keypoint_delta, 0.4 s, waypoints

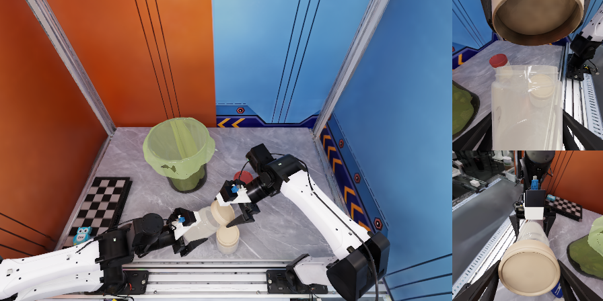R -2 599 263, -78 56 -28, -40 -10 91, 83. L -84 685 247, 80 44 40, 40 10 -91, 83. Camera 868, 0 77 64, 100 0 0

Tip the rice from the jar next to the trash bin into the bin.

R498500500497502512505501494 L503493498505478502518484486
